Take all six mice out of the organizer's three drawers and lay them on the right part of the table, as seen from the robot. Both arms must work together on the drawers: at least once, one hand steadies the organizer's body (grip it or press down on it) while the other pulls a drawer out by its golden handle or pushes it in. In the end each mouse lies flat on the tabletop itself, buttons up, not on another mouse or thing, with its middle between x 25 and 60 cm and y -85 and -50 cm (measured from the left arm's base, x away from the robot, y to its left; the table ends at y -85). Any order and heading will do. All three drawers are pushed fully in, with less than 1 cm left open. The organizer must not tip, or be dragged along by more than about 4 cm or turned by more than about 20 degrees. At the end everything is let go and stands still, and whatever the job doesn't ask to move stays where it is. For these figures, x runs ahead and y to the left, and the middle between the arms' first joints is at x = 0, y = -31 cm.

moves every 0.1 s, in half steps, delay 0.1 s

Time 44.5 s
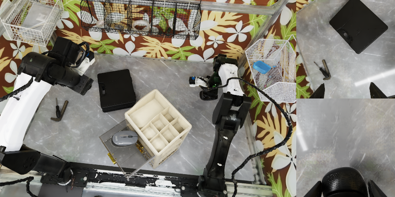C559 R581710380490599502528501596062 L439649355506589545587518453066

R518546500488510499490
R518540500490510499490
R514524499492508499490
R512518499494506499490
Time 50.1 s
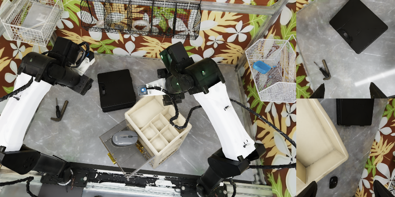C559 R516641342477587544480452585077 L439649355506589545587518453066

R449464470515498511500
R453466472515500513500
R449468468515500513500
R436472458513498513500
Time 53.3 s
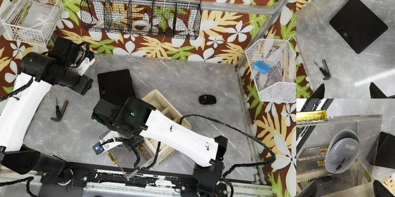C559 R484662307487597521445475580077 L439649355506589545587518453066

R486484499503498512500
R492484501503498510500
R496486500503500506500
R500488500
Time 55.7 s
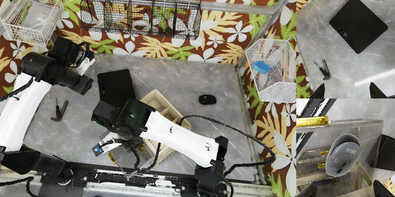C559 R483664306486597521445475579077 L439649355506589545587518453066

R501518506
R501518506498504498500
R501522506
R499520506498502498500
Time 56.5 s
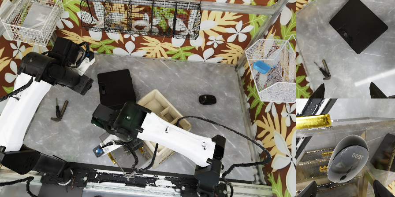C559 R484668305490598519445479581077 L439649355506589545587518453066

R499524508
R499528506496500496500
R497526506496498496500
R495528508493498495500
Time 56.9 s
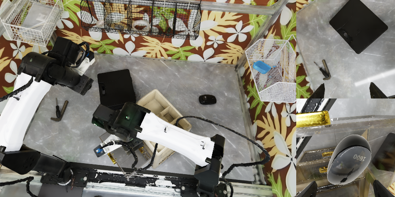C559 R484670306491598519445480581077 L439649355506589545587518453066

R495532508493496495500
R495538508493496493500
R495540507493494491500
R495538507493496493500
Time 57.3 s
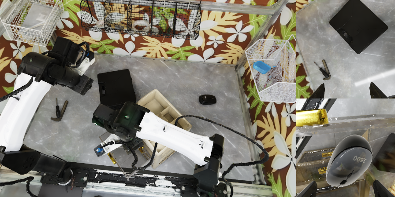C559 R484672306492598518444481581077 L439649355506589545587518453066

R495540507493494493500
R495540508493494493500
R495540508493492491500
R493540509493492491500
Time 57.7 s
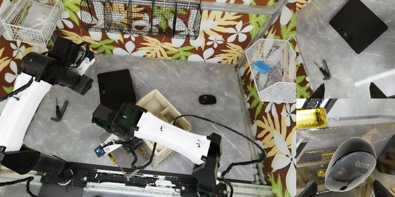C559 R484674307494598516443483580077 L439649355506589545587518453066

R495536507493494493500
R496528504495496494500
R498524504496498496500
R498522504495498494500
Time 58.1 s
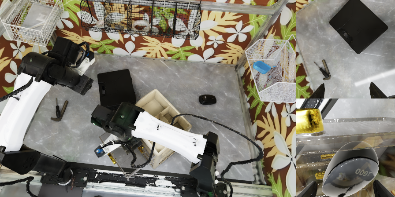C559 R483676307495599515441485579077 L439649355506589545587518453066

R500522504495498494500
R500522504496498496500
R500518502
R500514502
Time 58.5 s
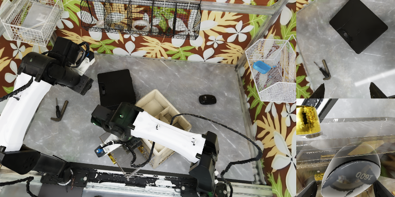C559 R483678308496599514440486579077 L439649355506589545587518453066

R498506500
R498504500
hold
hold
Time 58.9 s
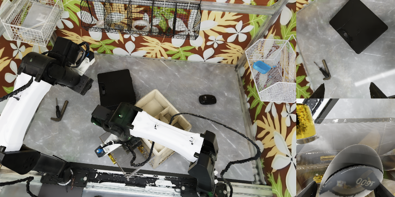C559 R483679308496599513440487579077 L439649355506589545587518453066

hold
R502500500500500498460
R502500500500500498460
R500500500500500498460
R500500500500500500460
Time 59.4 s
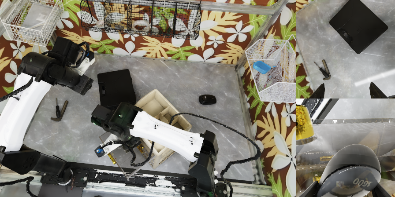C559 R483679308496599514440487579071 L439649355506589545587518453066

R500500500500500500460
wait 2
R498492496498504502490
R497486494496510504490
R495476488495514507490
R495468484493518509490
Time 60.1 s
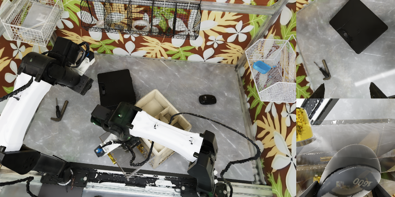C559 R482679308496599513441487580070 L439649355506589545587518453066

R496460482491522513490
R498458482491522515490
R502460480489520517490
R504458482492520521490
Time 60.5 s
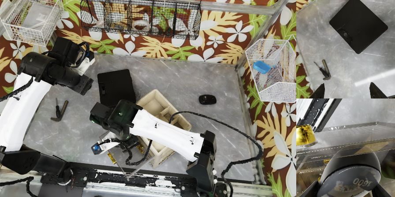C559 R481676306493599509448489585070 L439649355506589545587518453066

R500446478496514524490
R498432474502508526490
R493422466510500525490
R487416463516494523490
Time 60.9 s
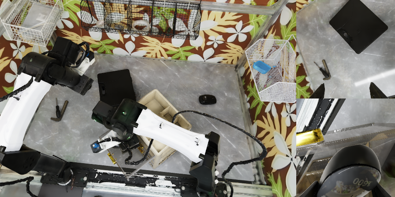C559 R481673304488599507453488588070 L439649355506589545587518453066

R483414461520488520490
R485414467522488518490
R486430473516492517490
R488448479509496515490
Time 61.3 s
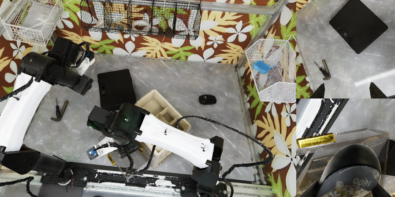C559 R479665299483598513449480584070 L439649355506589545587518453066

R501468492507500509490
R506478499505502508490
R506478501505504508490
R506478501505504508490
R506478499505502508490
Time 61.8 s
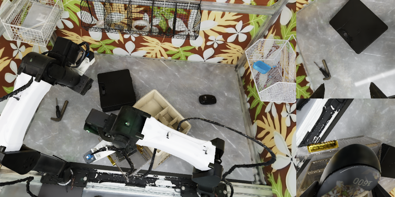C559 R477662297480597514448477582070 L439649355506589545587518453066

R504480500505502508490
R502486500
R498494498
R494502499
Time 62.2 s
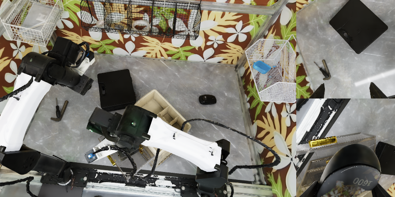C559 R479659298477596517449474582070 L439649355506589545587518453066

R494506499
R496506500
R496504500
hold
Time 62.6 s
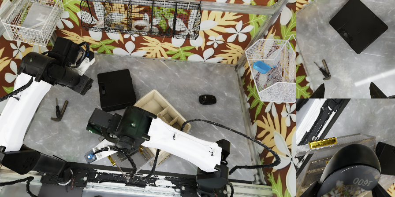C559 R478659297477596517449474582070 L439649355506589545587518453066

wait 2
R507474513507502507490
R516448527513504515490
R519442528516504517490
R530426542520506520490
R541420553522508522490
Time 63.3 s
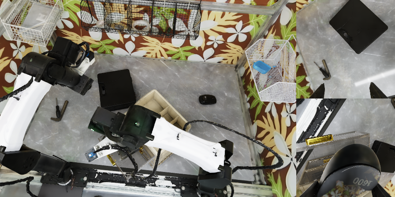C559 R479656299474594521452469582070 L439649355506589545587518453066

R546420562524508522490
R536436549520506516490
R539446551517504513490
R543454556515504511490
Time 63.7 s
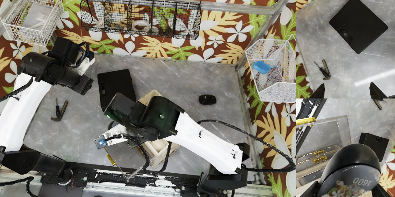C559 R485646307467589531459457581070 L439649355506589545587518453066

R554454569517506509490
R543458552515504509490
R542464546513502507490
R545468552511502507490
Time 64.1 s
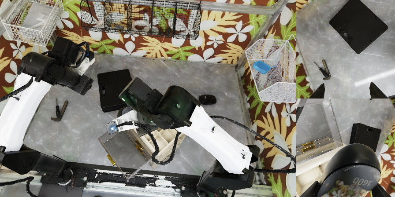C559 R493642316467587537465452580070 L439649355506589545587518453066

R556470565511504507490
R545472552509502507490
R542476544508498505490
R542482546506498503490
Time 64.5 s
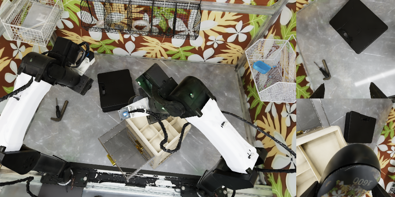C559 R502639326469585542470449581070 L439649355506589545587518453066

R551484558504500504490
R542482548506500503490
R538486547504498504490
R538492549504498502490
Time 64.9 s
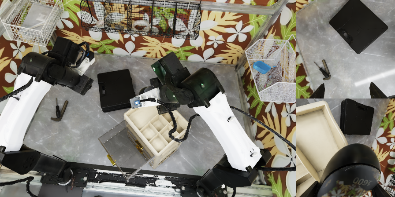C559 R511639334472585544473448581070 L439649355506589545587518453066

R548498560502502500490
R537502551
R533510551498500498490
R535516555496500498490
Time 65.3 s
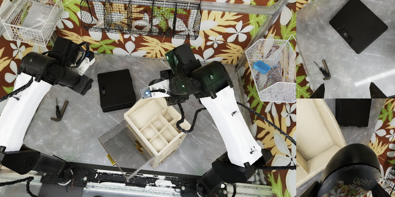C559 R519638342474585546476448582070 L439649355506589545587518453066

R548518566496502498490
R539516551
R534524545496500496490
R534528547494500497490
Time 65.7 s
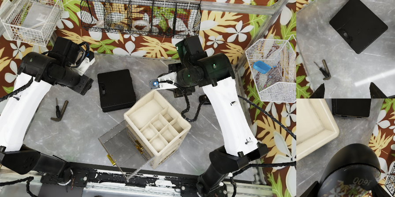C559 R527641351479586546479450584070 L439649355506589545587518453066

R541536559492504497490
R537532551494504499490
R532540547492504499490
R530544544492502499490
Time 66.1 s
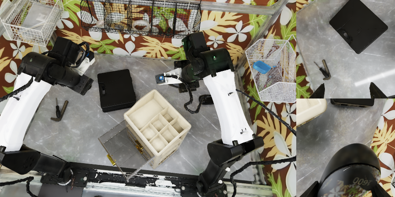C559 R534646358483589543482454587070 L439649355506589545587518453066

R535560551488504497490
R530558544488504497490
R526566542486504495490
R528568542488506495490
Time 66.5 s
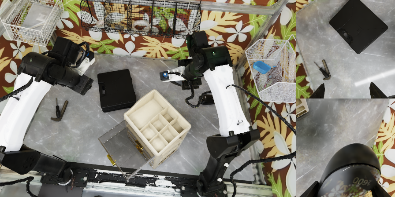C559 R539653364487591539485459590070 L439649355506589545587518453066

R536574547486508495490
R532566539488508495490
R533568537488508495490
R531572535488508495490
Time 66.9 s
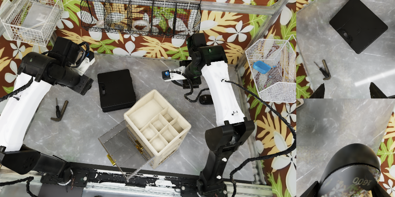C559 R543662370491594534488465593070 L439649355506589545587518453066

R538582539488510495490
R533572533488508495490
R533576531488508495490
R531576533490510495490
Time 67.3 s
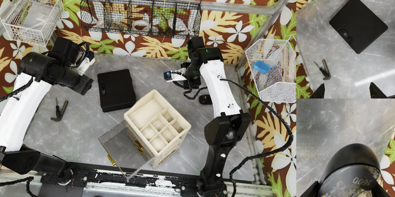C559 R547672375494595529492470595070 L439649355506589545587518453066

R537586535487512493490
R533574527488510495490
R532580525488512495490 L511504487
R532582523488512495490 L522508476502502500500
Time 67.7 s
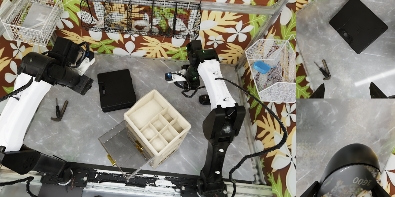C559 R551682380498597526495474597070 L439650355506589545587518453066

R535592527486514495490 L529512465502502500500
R530580521486512497490 L522504472
R532582519486512497490 L527502465508500497500
R530580517490512497490 L534508455510500497500
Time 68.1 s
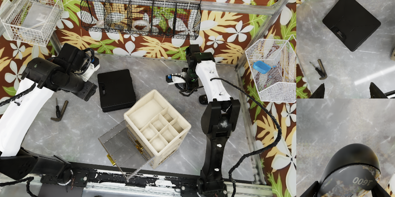C559 R554694383502598520499480598070 L444651350507590544585518450066

R532588521490512497490 L547514438510502497500
R527578514490510497490 L532506455510498495500
R525584510488508497490 L529504459512496495500
R525584506488508497490 L530506455511496493500
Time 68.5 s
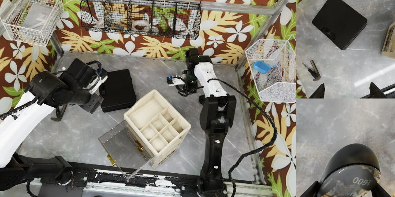C559 R557704387504598518503482598069 L451654339511588546581518445066

R523590508488508497490 L539510440511500493500
R522578502490508497490 L526504456509496493500
R520570496490506499490 L520502456511494493500
R517558492492504499490 L520504450511496491500
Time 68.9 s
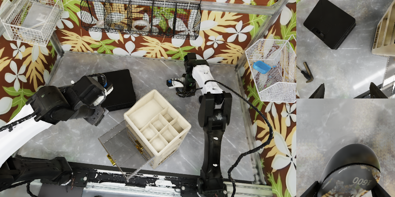C559 R558714389506599515505485599069 L457655330516586548579518441066

R516556495494504501490 L526508433511500491500
R513550493492504501490 L514502459509496491500
R513542489490504501490 L508500459509494491500
R513530489492504501490 L506502451509494489500
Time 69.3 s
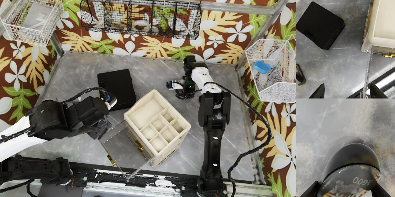C559 R559718390506599515506484599069 L462656319523584550576516437066

R513524489492502501490 L509504439511500489500
R513522487492502501490 L498500434511500487500
R513522485490502501490 L488498435511498485500
R509522485490502501490 L483498449509496489500
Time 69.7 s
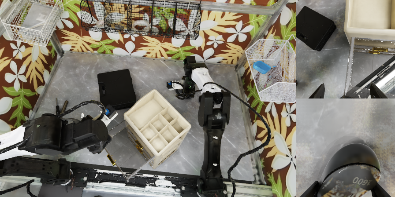C559 R560719390506599516507484598069 L466656307533580550572513432066

R505518488492500501514 L482500453513496487500
R499510492496500500514 L481504449515496485500
R497486488496500500513 L483514441518500478500
R495458488 L483516449521500470500
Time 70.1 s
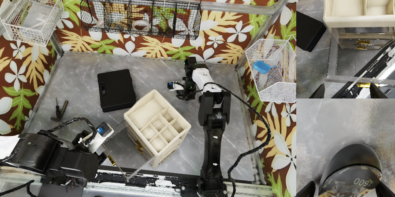C559 R561721389506599514508486599082 L466657294543576549567509426066

R490426483500498504500 L487520471523494466500
R484400483507498505500 L493518485525492462500
R482400483508498505500 L498510498521490466500
R476380480515498507500 L501506506519492468500
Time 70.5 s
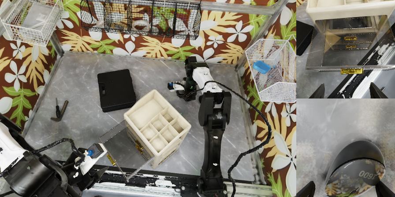C559 R560717386505599510508490599082 L465662284556565551563506422066

R472372478517498509500 L503504510519494468500
R467368473517498511500 L503508508519498470500
R460374461515498513500 L507508505517500470500
R456382456513496513500 L508506505518500472500
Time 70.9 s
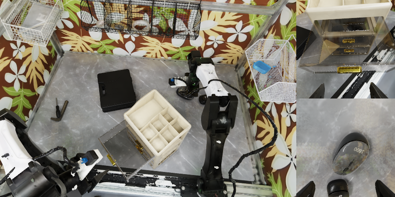C559 R559703384503599515508484598082 L465666283563555554563504422066

R458394454513496513500 L509506507516500473500
R467416465511498509500 L507500507514498479500
R471426468511498509500 L505496508512498481500
R473432472511498507500 L505494508513500483500
